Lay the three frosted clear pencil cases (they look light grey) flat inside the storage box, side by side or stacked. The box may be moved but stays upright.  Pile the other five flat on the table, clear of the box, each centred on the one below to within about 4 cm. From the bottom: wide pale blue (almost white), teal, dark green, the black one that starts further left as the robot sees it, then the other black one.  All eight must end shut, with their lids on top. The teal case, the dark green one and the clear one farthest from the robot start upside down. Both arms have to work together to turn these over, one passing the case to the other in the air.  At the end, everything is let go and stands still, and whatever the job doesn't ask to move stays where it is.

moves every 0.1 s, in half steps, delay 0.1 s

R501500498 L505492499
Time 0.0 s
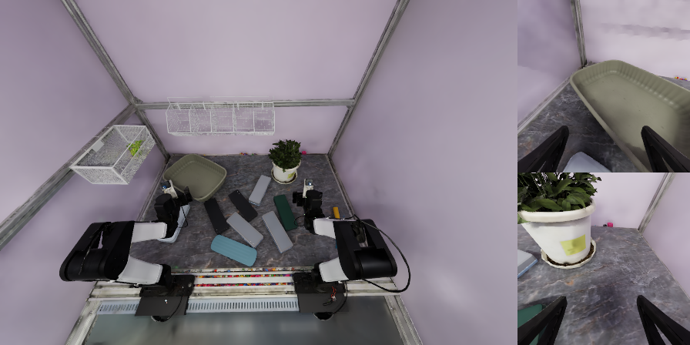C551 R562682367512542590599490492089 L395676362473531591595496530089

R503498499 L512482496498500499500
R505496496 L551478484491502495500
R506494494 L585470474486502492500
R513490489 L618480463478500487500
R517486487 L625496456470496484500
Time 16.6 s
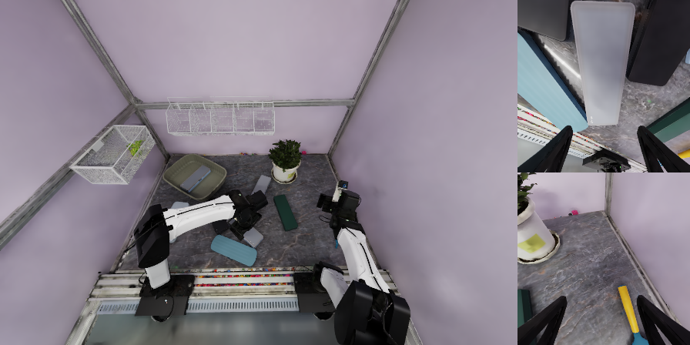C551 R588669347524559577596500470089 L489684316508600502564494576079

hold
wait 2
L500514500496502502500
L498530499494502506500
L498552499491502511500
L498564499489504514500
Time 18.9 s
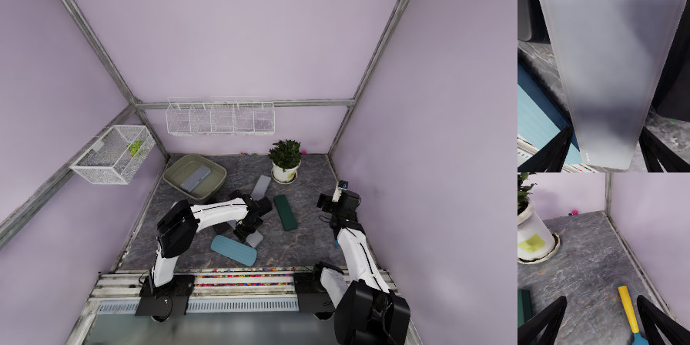C551 R588669347524559577596500470089 L489699316495600493566508575079

hold
L501500498500498500460
L501500498500498500460
L500500500500498500460
L500500500500498500460
L500500500500498500460
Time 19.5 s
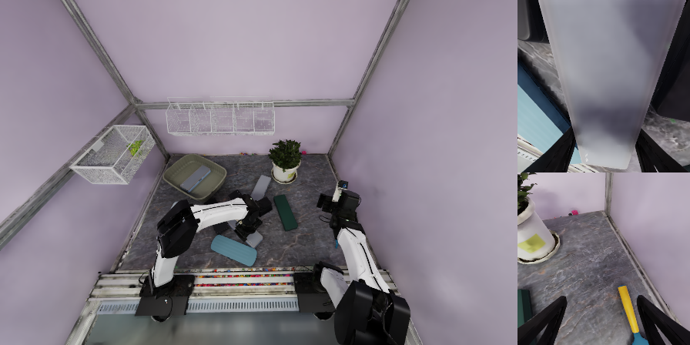C551 R588669347524559577596500470089 L489699316495600493566508575068

R500496500 L500488500502500497490
R497492501 L500478500503500495490
R485488502 L498450503507502488490
R470486503 L493422508513504482490
R446494505496502502500 L469402533517520480490
R430504504495504504500 L443400559520536482490
R421512506492508505500 L413416586519552492490
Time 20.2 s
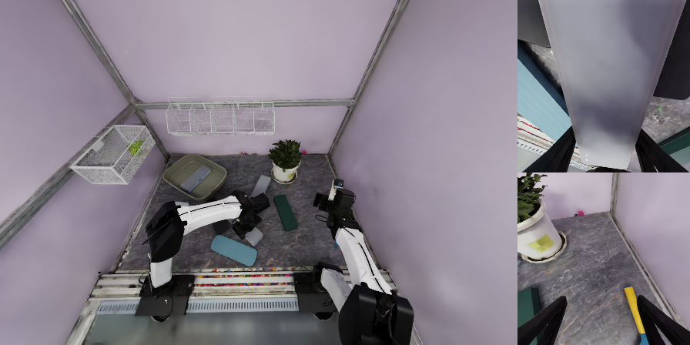C551 R579668349520559578597500475089 L487686320506600501570496571068

R422520505491512504500 L393434592518564501490
R426526507491516504500 L389444592517574510490
R429526509491518504500 L390440593518580513490
R430524512491520504500 L395434598520584514490
R430520516492520502500 L393434601521586515490
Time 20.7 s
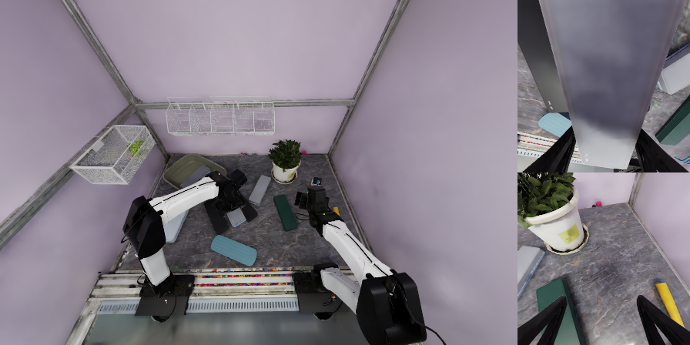C551 R559673352517564575597501477089 L467677340506600506590492543068

R429518518492520502500 L386444600516586519490
R430520516492520502500 L386456597514588523490
R430518516491520504500 L385472599510588527490
R428518515489518503500 L384486596507588527490
R427518517489518503500 L381498597502586527490
